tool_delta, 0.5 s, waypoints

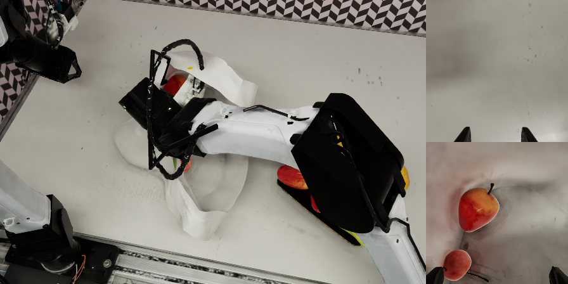R -70 610 472, 2 61 79, 89 35 -29, 83. L -314 570 548, 18 87 45, 93 0 -38, 39. Camera 690, -1 84 54, 100 1 0

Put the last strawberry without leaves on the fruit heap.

R514466580494508511501 L500500500500500500501
